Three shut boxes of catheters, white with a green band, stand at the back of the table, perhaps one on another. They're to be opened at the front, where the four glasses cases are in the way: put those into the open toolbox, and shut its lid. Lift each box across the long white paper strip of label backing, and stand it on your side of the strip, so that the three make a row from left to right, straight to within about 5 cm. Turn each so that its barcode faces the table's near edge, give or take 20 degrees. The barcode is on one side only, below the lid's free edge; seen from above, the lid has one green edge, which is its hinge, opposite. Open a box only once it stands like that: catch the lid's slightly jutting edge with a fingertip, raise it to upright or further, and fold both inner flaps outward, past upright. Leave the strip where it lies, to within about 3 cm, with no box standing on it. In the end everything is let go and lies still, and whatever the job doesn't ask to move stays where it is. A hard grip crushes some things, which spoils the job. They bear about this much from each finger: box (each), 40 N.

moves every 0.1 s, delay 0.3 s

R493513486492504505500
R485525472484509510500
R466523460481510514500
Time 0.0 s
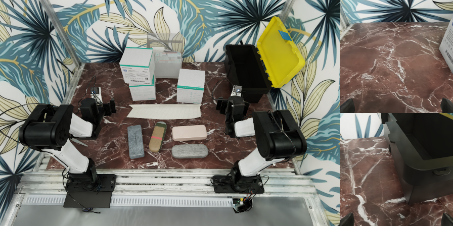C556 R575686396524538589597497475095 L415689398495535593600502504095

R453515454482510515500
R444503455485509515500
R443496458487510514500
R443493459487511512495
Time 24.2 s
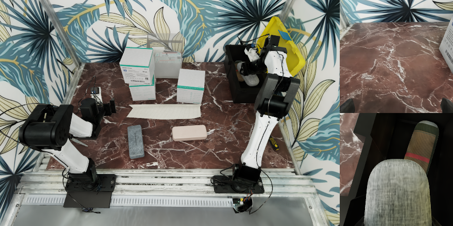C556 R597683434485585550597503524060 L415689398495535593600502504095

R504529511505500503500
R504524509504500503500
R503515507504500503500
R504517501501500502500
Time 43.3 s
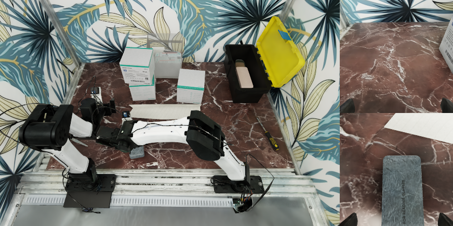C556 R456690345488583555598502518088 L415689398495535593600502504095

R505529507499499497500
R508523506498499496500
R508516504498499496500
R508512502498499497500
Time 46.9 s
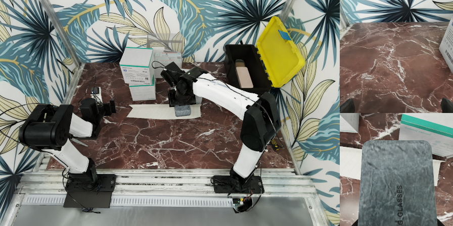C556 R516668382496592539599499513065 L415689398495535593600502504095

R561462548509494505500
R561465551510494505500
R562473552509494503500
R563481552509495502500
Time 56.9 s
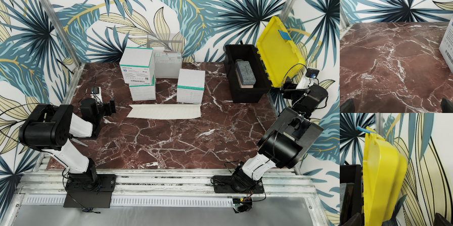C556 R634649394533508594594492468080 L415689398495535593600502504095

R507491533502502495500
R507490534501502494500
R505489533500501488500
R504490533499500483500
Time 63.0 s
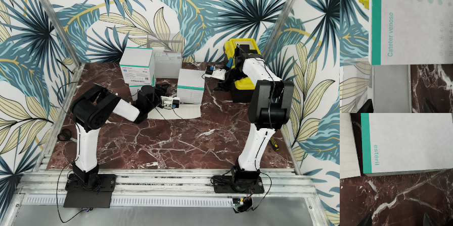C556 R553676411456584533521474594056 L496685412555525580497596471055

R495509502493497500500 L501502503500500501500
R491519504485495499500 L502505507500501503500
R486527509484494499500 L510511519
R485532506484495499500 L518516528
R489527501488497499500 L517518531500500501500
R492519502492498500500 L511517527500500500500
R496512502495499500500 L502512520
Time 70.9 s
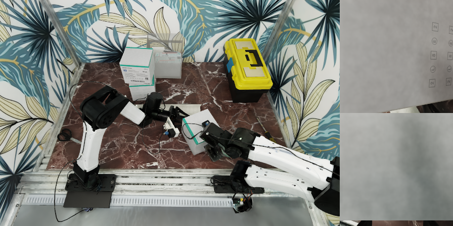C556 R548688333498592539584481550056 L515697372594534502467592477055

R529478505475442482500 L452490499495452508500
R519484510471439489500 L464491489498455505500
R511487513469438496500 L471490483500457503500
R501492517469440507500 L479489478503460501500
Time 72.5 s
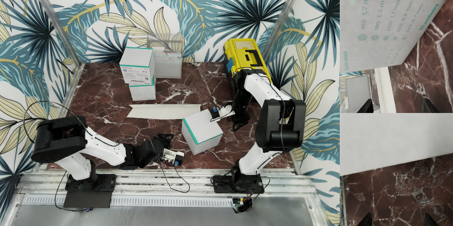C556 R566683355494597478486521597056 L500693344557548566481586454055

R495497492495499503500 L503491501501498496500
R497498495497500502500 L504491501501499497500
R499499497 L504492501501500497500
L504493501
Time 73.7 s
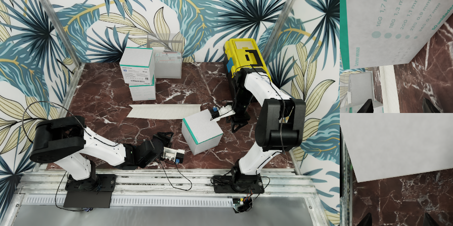C556 R564681353489596473484525595056 L500691345557545569486588454055

R481509511498490513500 L491492501512468495500
R472515517496487517500 L504492498518462494500
R468518520495486519500 L511497501522460495500
R470516519496488516500 L513502506521467499500
R475514515497490513500 L512504509519474502500
R482509511498495508500 L505505510514482504500
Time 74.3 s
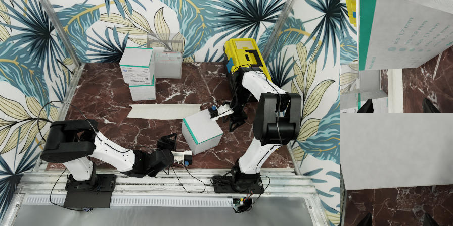C556 R559685356481592466472528592056 L508688342541531586503593464055

R487507509499497505500 L503508508510488506500
R487504504499500503500 L504510506506494506500
R485503500500501501500 L507511506503498506500
R484502497499501501500 L508511507501499506500
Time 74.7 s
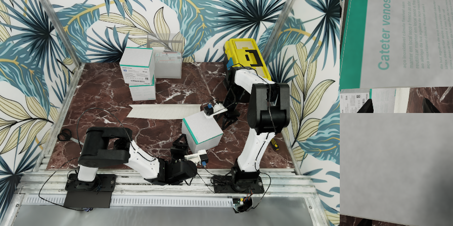C556 R554688360475589462464528589056 L514688343526519595510597478055

R483502494 L507510507501499505500
R485500492498501502500 L506511506500499504500
R486499490497502503500 L505513506499500504500
R485496488495502505500 L507512505498501502500
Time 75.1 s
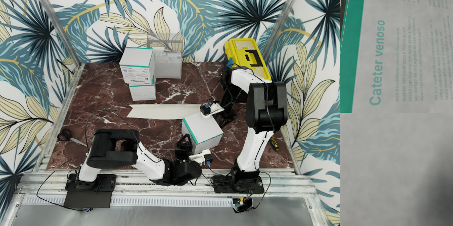C556 R551689360475589462462527588056 L518688344524516596510598481055

R482495486494502506500 L509512504497503501500
R482494485494502506500 L509511504497503501500
R481494485494502506500 L510510504497503500500
R481494485494502506500 L510510504497503500500
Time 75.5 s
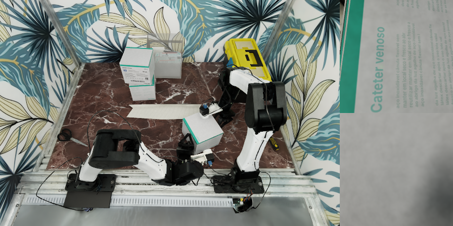C556 R550690360475589462461527588056 L519688344523515596510598482055

R481494485494502506500 L510510504497503500500
R481494485494502506500 L510510504497503500500
R481494485494502506500 L510510504497503500500
R481494485494502506500 L510510504497503500500
R481494485494502506500 L510510504497503500500
R481494485494502506500 L510510504497503500500
R481494485494502506500 L510510504497503500500
R480495487495509507500 L522504503498513498500
R480496490496517508500 L533497502499523496500
R482495489496526509500 L536494503500533496500
R483494488495534511500 L538491502501542496500
R482492486495539513500 L538493500501547496500
R480491486495541515500 L538493497501550498500
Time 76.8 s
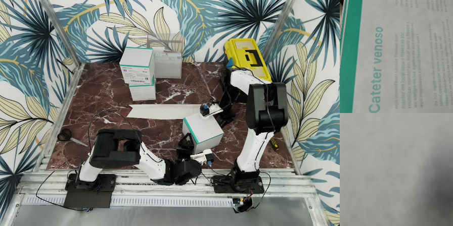C556 R551690360474590465465525590056 L519688345527514595507598483055

R478490487496541516500 L538494492501552499500
R478490491497541516500 L539494485502553500500
R478489492499539516500 L538497480501554501500
R479489495500539516500 L537499475501555502500
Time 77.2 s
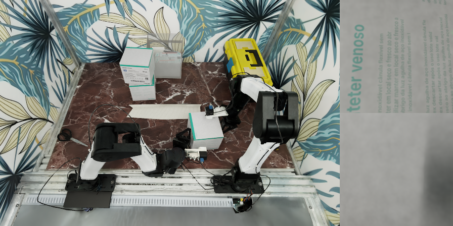C556 R555690356466591475496525597056 L520690353548516586502598481055

R479489498501539516500 L536503471500556503500
R480489501503538515500 L533506467499556503500
R482490505504539513500 L532507465498555503500
R486490509505540511500 L532509464497554503500
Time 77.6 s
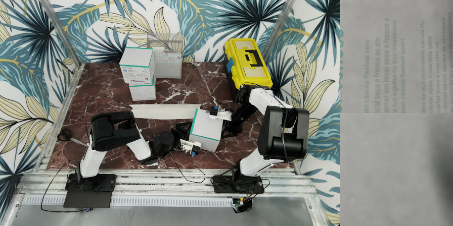C556 R556690350458590489530526592056 L522691360571519568494598480055

R489490513507541510500 L531510464497553503500
R492490517508542508500 L529512463496553502500
R493490521509543508500 L527514462495552502500
R494489525510543506500 L524516461494551502500
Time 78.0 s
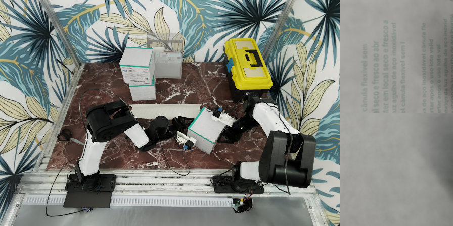C556 R554689344454589503559527576056 L526691365588521543486597481055

R496488528511544505500 L521517459493550503500
R498486532513545504500 L519518458492549503500
R498485534514545504500 L517517459491547502500
R498484535516544505500 L515517460491545502500
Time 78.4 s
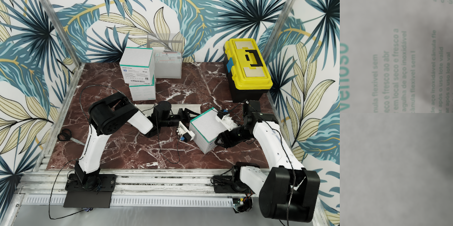C556 R552689340459589521584528546056 L533690370597521511480597488055

R496484534516539505500 L513516462491541502500
R495483533516534505500 L512515466491536501500
R494485528513525505500 L509515472492527502500
R493488523511517504500 L507516478494520502500
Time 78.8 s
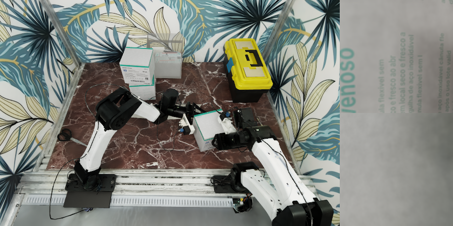C556 R550689338468589533594526523056 L540690373597521486478597494055

R493491518509510504500 L502514486495512502500
R493494513507504504500 L500513493497506501500
R496498507504503503500 L497516498496502503500
R499501501502504501500 L495519504496500504500
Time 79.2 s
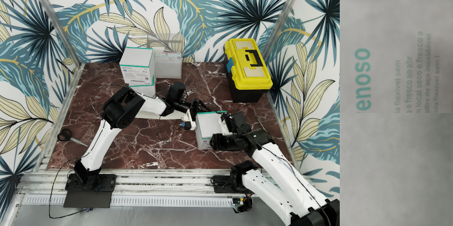C556 R548689338474589537597525507056 L545688373593519470480598500055

R498499500504503502500 L494518508496501503500
R497497500506501502500 L495517510496502503500
R498497504506502502500 L494520507495502504500
R499498506505502501500 L492524503494501505500
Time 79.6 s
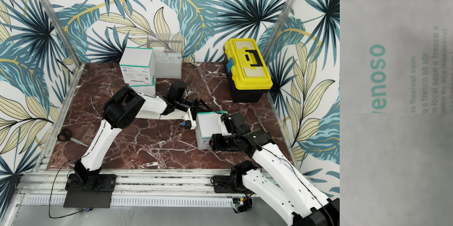C556 R547689337473589537596526506056 L545687374594518470481598501055

R500499508504503501500 L492527499493502506500
R500500508504503501500 L493527497493502506500
R500499508504503501500 L493527497493502506500
R499499508505503501500 L493526497493501505500
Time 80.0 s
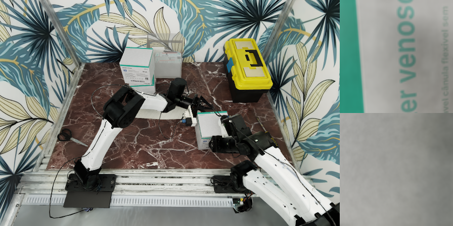C556 R547689336472588538596527508056 L546685376594517470483599503055

R499498509505502501500 L493523498494501505500
R499497508504502501500 L495515499496501503500
R498497506503501501500 L496507499497501502500
R499498504 L498502498
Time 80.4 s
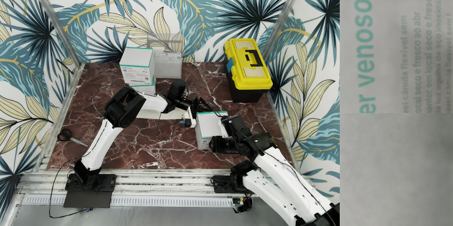C556 R547689336472588540596527507056 L545690376593519468480598500055

hold
hold
hold
hold
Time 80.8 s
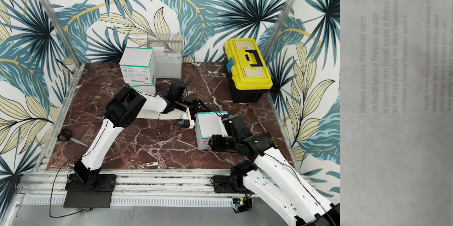C556 R547688338472586542596528506056 L544691376592520467478598497055

R504497492497502498500 L495494504496496500500
R509494485494504496500 L490489509492493500500
R508483483494504496500 L481483514486489501500
R506471486496504497500 L476471520484485501500
R502465491499501497500 L472461522481483502500
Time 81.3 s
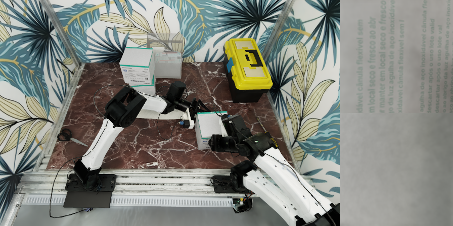C556 R547689336474587541596527505056 L542694375592520467476597493055

R501467493500500497500 L472454522479482502500
R499471496502496495500 L472456521474480504500
R498471499504494495500 L469463519469479506500
R494469505508490494500 L464466518462476508500
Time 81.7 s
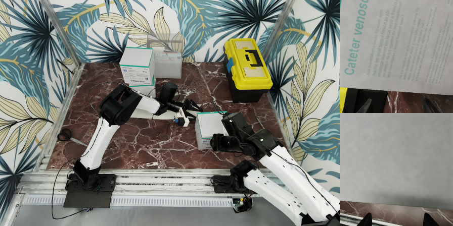C556 R547680334474588541596526505056 L534693379594521475472592471055

R491466510511487495500 L459466518455473509500
R487466514513484494500 L455465516451471509500
R485467517515482494500 L454465515449470508500
R482469520516481494500 L454467512449470507500
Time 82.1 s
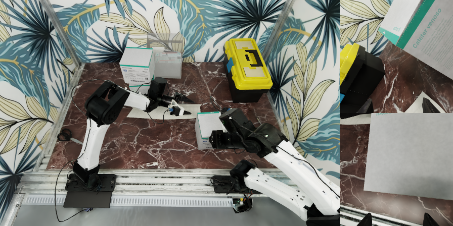C556 R543670335473586544596522516056 L521684384597524489475571434055

R480470522517480494500 L454471510448470507500
R478471525519480494500 L454473507448470506500
R477472527520479494500 L454474505448469505500
R476473530520479493500 L453475503448468503500
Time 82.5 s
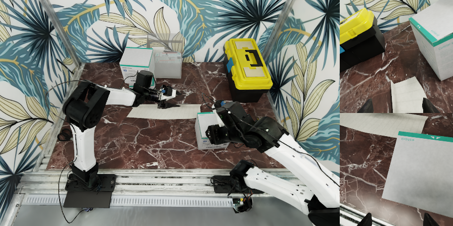C556 R540664339471583548594515531056 L508676388596529502491536407055

R475472532521480493500 L453475502448468502500
R473472535522480493500 L453475502449467501500
R473473537523481494500 L453474503450467500500
R473473540523481493500 L454469505453466499500
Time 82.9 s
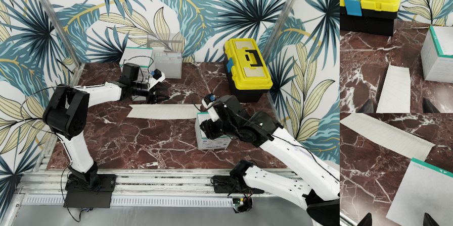C556 R532659347466577554585500552056 L492667390591539514523482404055

R472473542524481493500 L454464506455465497500
R469473544525481493500 L453464505456464496500
R468473545525480493500 L452465504457464495500
R466472547526480493500 L452467505458463494500
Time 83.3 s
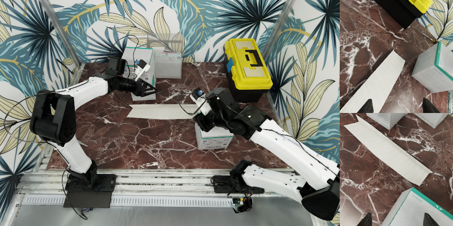C556 R526657356465572559576485563056 L480662392586547521547445431055

R464473550527481492500 L452468506458463494500
R461473553528480491500 L452470508459462493500
R460473555529480491500 L451472510460461492500
R458473560531481490500 L451482515460460491500
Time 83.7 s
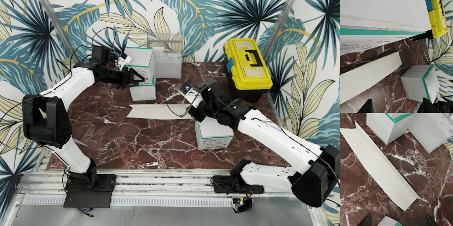C556 R519656369462565565562465571056 L465654396579554528560422480055

R457473563532481489500 L450491518459460490500
R454476566533481488500 L452497526462461490500
R454478568534481488500 L453499531465461490500
R458482562530484489500 L462503533473468492500
